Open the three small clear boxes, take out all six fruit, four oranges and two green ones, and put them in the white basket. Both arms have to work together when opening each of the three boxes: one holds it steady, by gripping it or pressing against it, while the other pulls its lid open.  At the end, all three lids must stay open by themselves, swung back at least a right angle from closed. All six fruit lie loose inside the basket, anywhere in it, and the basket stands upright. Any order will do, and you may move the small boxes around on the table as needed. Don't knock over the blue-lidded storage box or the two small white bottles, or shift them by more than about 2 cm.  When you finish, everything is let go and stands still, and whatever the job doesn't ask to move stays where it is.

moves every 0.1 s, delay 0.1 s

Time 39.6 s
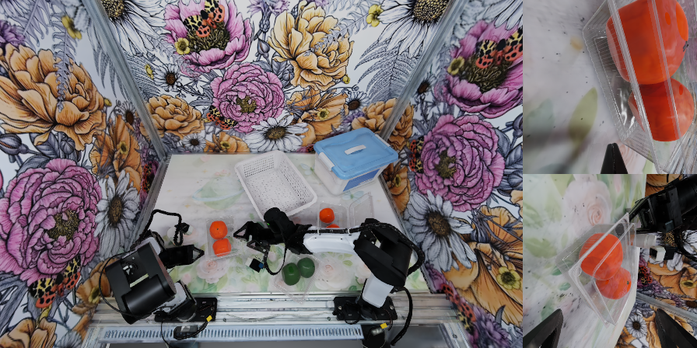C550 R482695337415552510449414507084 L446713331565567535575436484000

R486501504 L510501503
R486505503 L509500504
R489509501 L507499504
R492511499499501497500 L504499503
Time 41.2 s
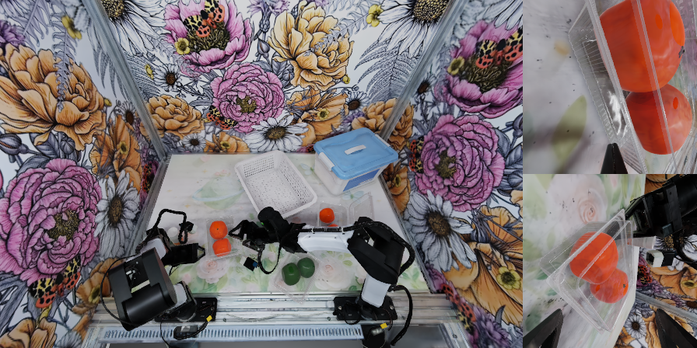C550 R478696338416552512448415508084 L449713332565567535575436484000

L503500500
L507500501
L509500502
L509500503
L508500504
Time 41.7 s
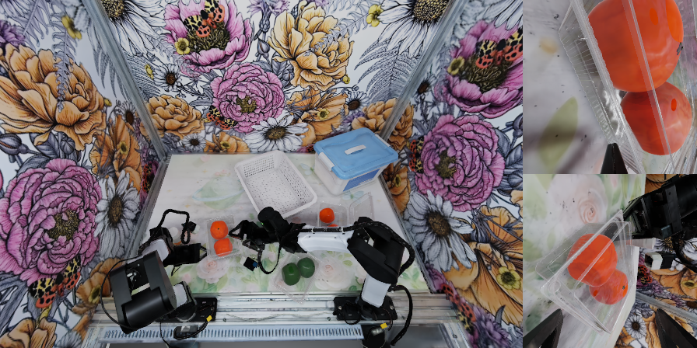C550 R478696338416552512448415508084 L452713332566567533574435483000

L507500504
L504499504
R499498500 L502499502
R495498499 L502500500
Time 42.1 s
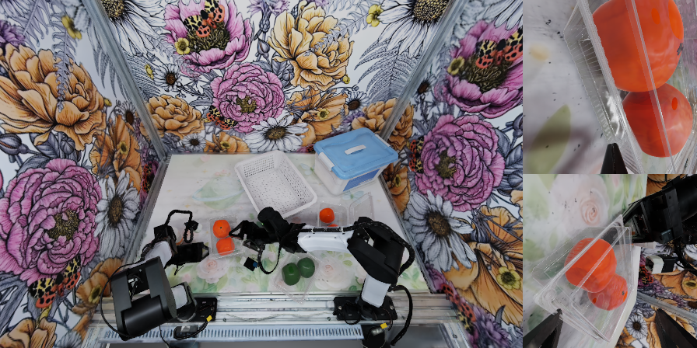C550 R478696338416553512448415508084 L453713334565568535575436484000

R492498498 L502500499
R490497498 L502500499
R489498497 L502500499
R491499498
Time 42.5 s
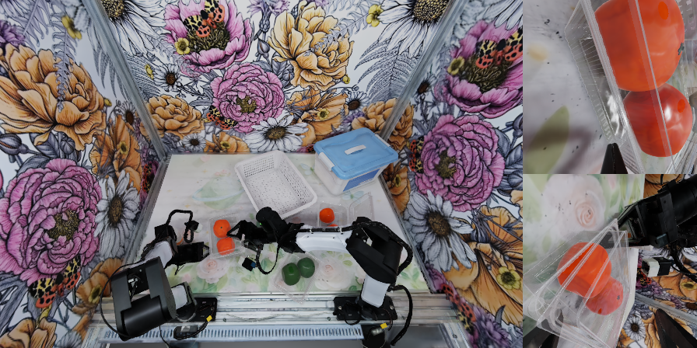C550 R475695337415552511448415507084 L454713333566567534575435484000

R492498500
R495499501
R498500502
R501501502
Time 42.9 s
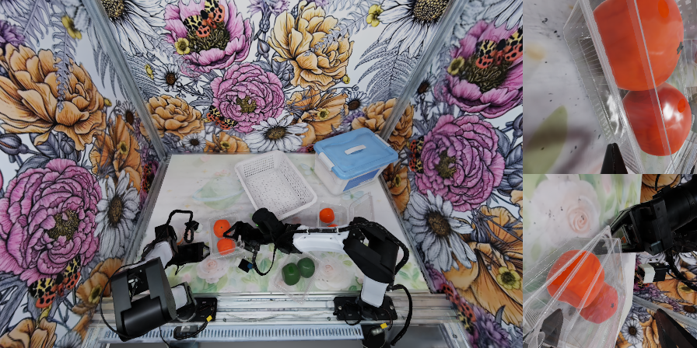C550 R473695337415552511449414507084 L454713333566567534575435484000

R501502503
R501502503
R501501502
R501501502
R501501502
hold
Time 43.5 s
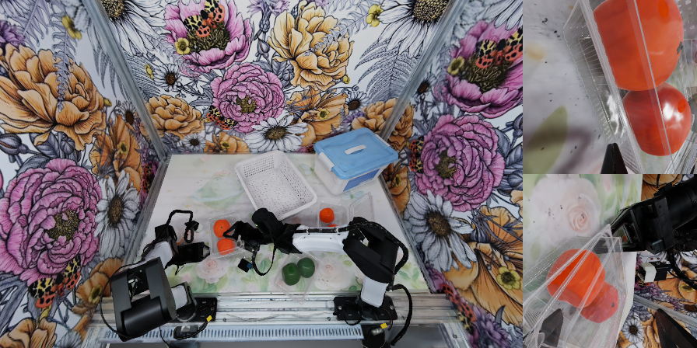C550 R473695337415552512448415507084 L454713333566567534575435484000

hold
R500489499 L501500500
R499478497 L502500500
R496466497
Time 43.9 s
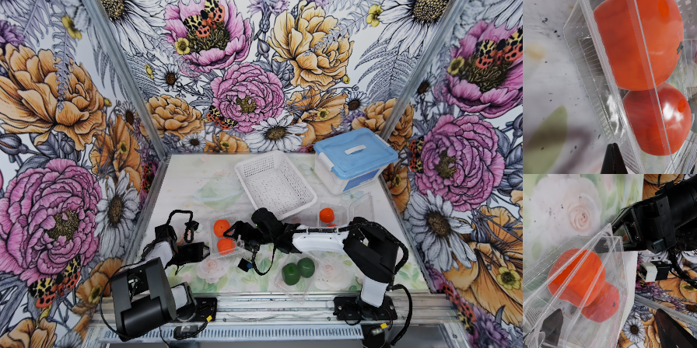C550 R473695337416553512447415508084 L454713333566567534575435484000

R493458495
R489452493 L487493496
R486452492 L475487491
R491465493 L476486492
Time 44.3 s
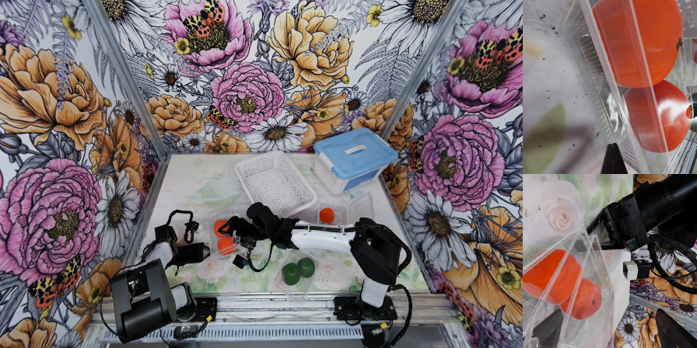C550 R468684337416553512448415508084 L451712332565567536575435487000

R489470493 L476482488501505501500
R485473492 L476481482500507500500
R476471491 L469478480499505500500
R469476489 L468477477499507501500
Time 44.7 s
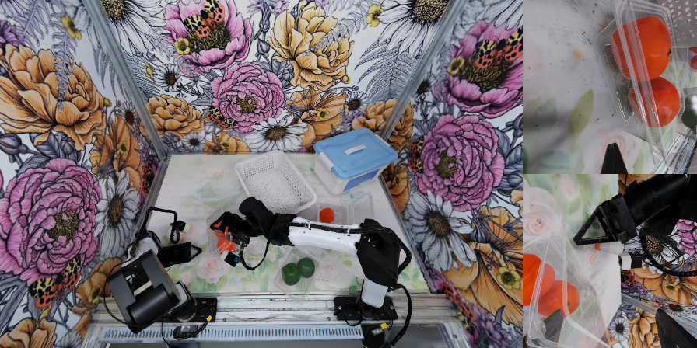C550 R462672335414550512450414506084 L440706331563567540576436488000

R480495492 L483484479498508500500
R480504493498501496500 L488486479497509499500
R478504494498501496500 L490487480497508499500
R479499495 L491489484497506499500
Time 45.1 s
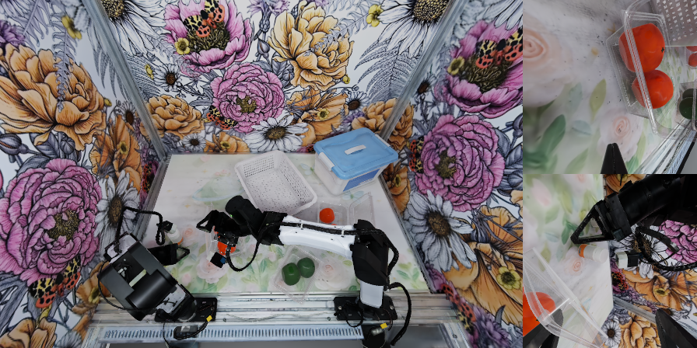C550 R453670333415552512449414507084 L433702328564567538576436485000

R479499493 L495492487497506499500
R483501493 L502496489497506498500
R481502495 L503497491496505498500
R485503495 L501497493497503499500
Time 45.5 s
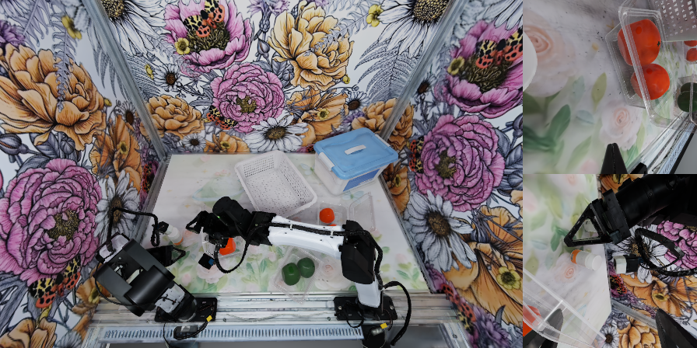C550 R446669331415552511449414507084 L431701326564567537576437483000

R488504496 L501497494497502499500
R490503496 L501498495498502499500
R490502497 L501499497
R490503496
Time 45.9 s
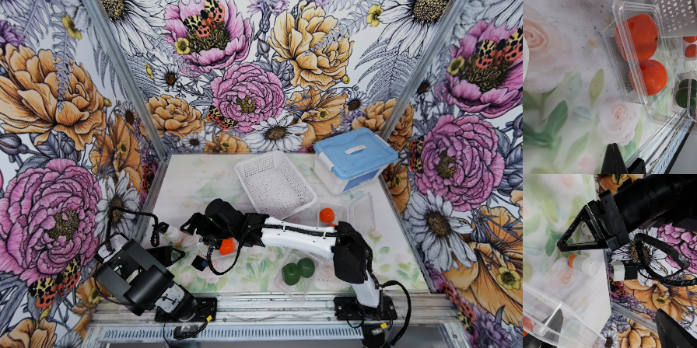C550 R442669330416552512448415507084 L432700325566567534575436483000

R490503496
R491503496
R491503497
R494502498
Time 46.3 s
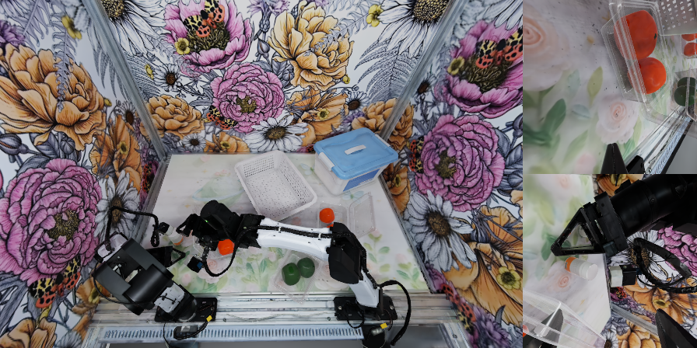C550 R440670329416553512448415507084 L432700324566567533574436483000

R497501498
R499501498
R499500498
R499500498
R499500498
R499500498
hold
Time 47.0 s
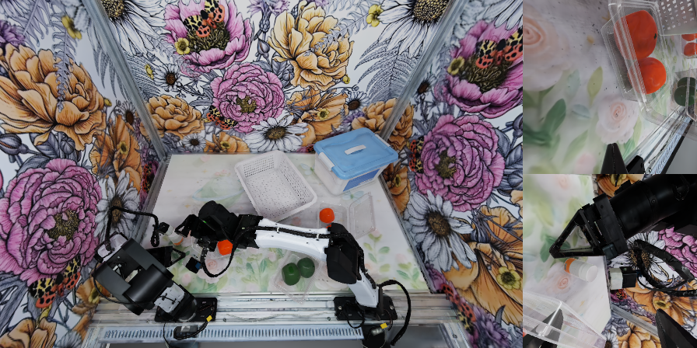C550 R439670329416553512448415508084 L432700324566567533574436483000

hold
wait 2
R508498501 L496487507500498505500
R516495501 L493475514499497509500
R524493501 L491463520499496513500
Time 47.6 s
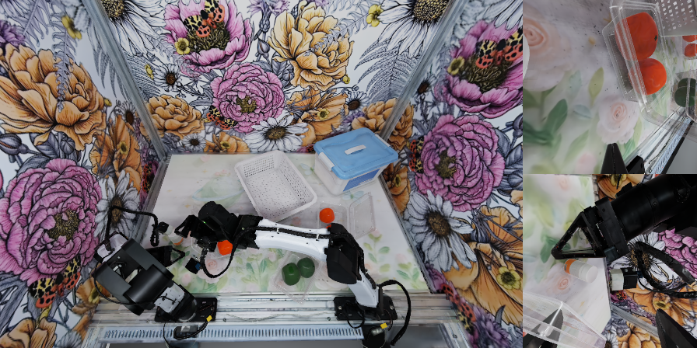C550 R440672329417554511447416508084 L430697326562570535578439483000

R522485501 L496471513498496509500
R525479493501503502500 L500473510495495507500
R529483487501507500500 L502473509494494508500
R537495481500510496500 L500464515495495512500
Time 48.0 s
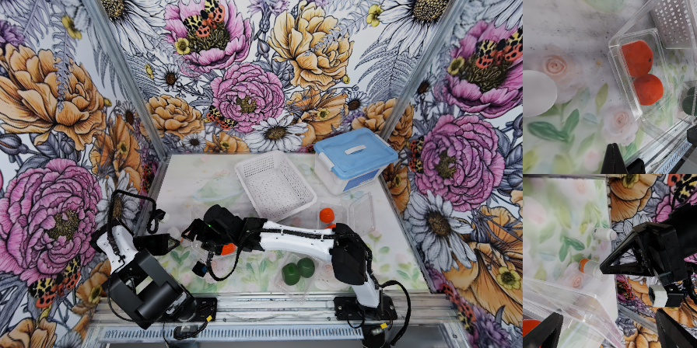C550 R447674327419558513443418510084 L428687332553576536584449484000

R527494485500509498500 L498472511497494510500
R529494485499509497500 L501473509496493510500
R536495488499510497500 L506474507495493511500
R546497486499511495500 L509465511497494515500
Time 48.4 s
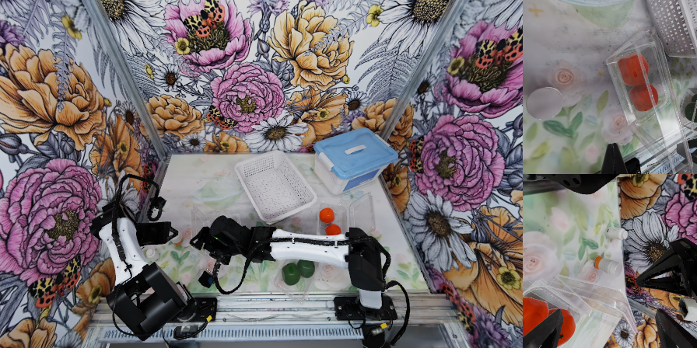C550 R454676321423562518440421515084 L430677336544583536590458487000

R536493488500508497500 L504471508499494512500
R535490488500508498500 L510478503499493510500
R539493489500508498500 L518484499498493509500
R549498485499508496500 L528480500499495511500
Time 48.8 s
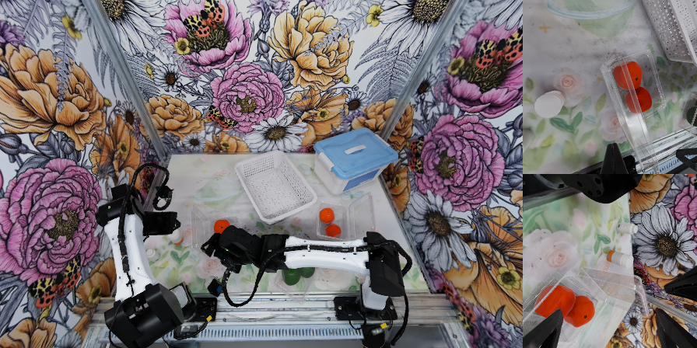C550 R465676316427565523438424520084 L435669338534587535594468487000

R538495489499506498500 L518481501501494509500
R537492490499506499500 L517489500502493506500
R540495490500506499500 L521500497501493504500
R549499485500506497500 L532504494502496503500
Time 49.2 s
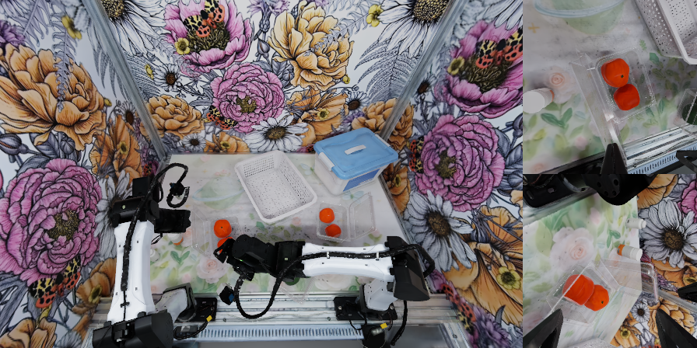C550 R475675311430566526438425523084 L445664336529589534596474486000

R539497489500505498500 L522504498503495502500
R538495491500505499500 L519507500503494499500
R541498492500506499500 L522512502504494498500
R550502487500505497500 L532516499504498496500
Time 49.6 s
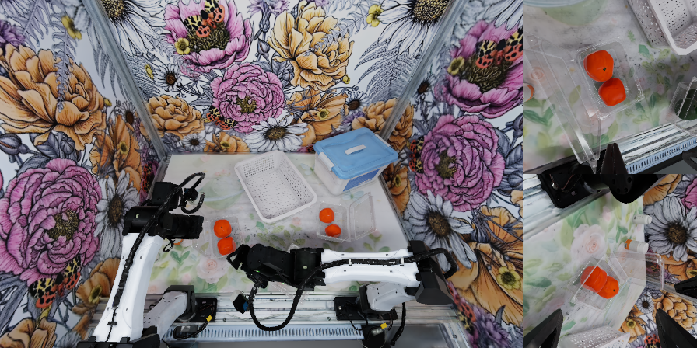C550 R486674307432567529438426526084 L455667331530590532595473484000

R539500490500504498500 L524510503505497497500
R538499492500504499500 L522509506506495495500
R541503492500505499500 L526512506507496494500
R550507489500505498500 L533518502506498492500
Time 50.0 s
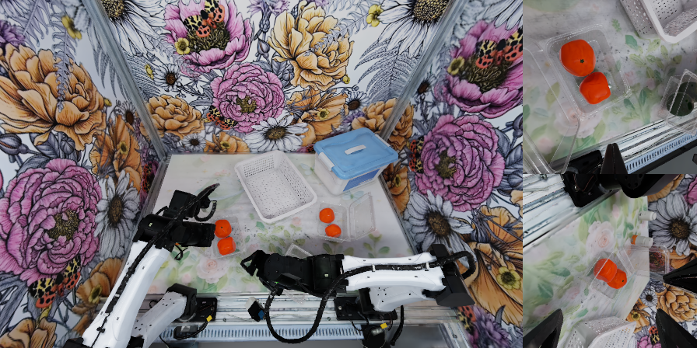C550 R497673302432567530438426527084 L464672327535589530593470481000

R540503493500504499500 L525511505506497493500
R539503495501504500500 L525511509507496491500
R541507494501504500500 L529513508507497490500
R549512490501503499500 L536519504507500489500
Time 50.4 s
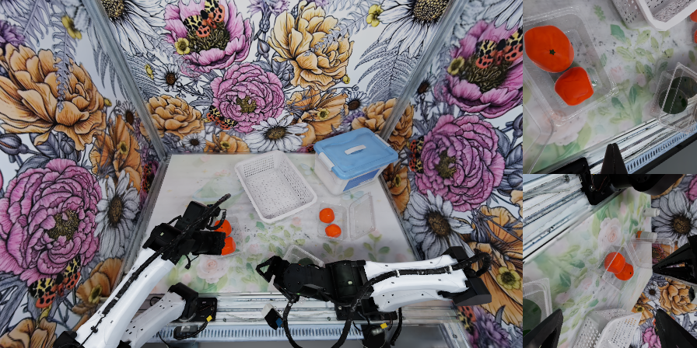C550 R508673298432566531440425528084 L472679324541587528591464479000

R539508495501503499500 L528511507507499490500
R538510497502504500500 L529510510507498488500
R540515497503504500500 L533511509508498487500
R548520494503503501500 L538518504507501485500
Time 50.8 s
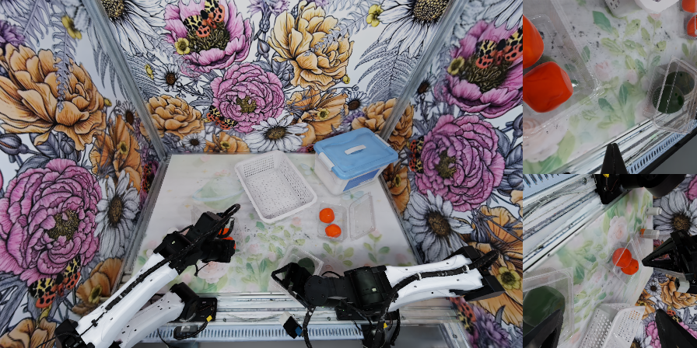C550 R519674294431565531441424527084 L480686321548584526587458475000

R538513499502503501500 L531510506507500487500
R535518503503503502500 L531508510507499485500
R534525503504503503500 L536508509508500483500
R539535500505501503500 L541517504507502482500
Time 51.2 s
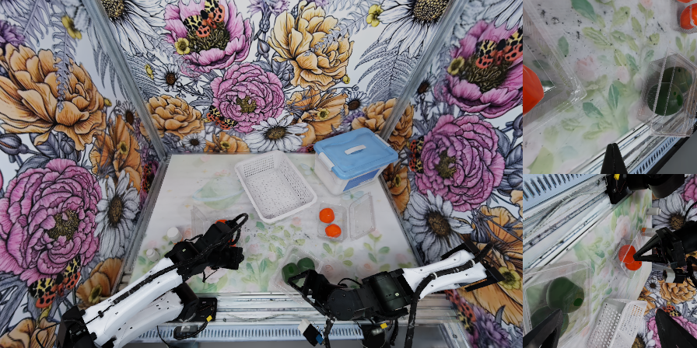C550 R529678291427561531444421525084 L488694319555580524583451473000

R530524503504503503500 L533510505506501485500
R522526509504504505500 L535507507506501483500
R518534511505504506500 L539505508507502480500
R519542510506501507500 L541513503506504479500
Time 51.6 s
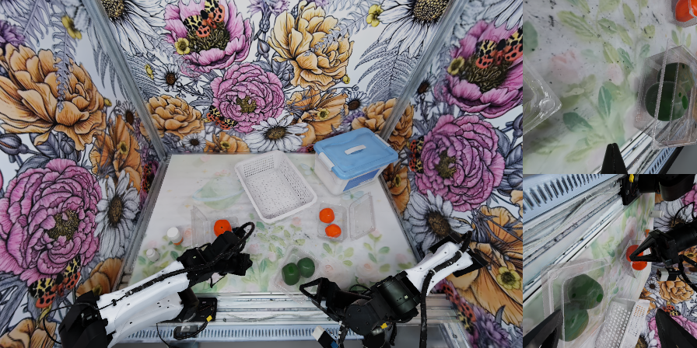C550 R538688290424558531447418522084 L495703317562575522577444470000

R513528508504501508500 L534506503505503482500
R505512508503503506500 L534497506507502480500
R502504507503504503500 L534490509508502479500
R501502506502503502500 L530494506507502481500
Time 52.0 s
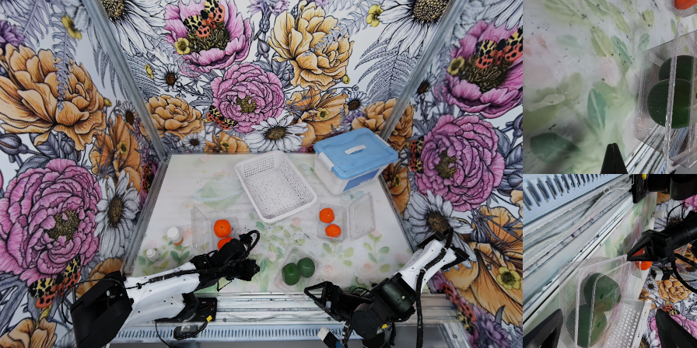C550 R540694291421552531452415519084 L501711315569570519571438468000

R501503505501502502500 L525494504506502484500
R501504505 L524489505506502484500
R501504504 L522487505506501485500
R500503503 L519489504506501486500
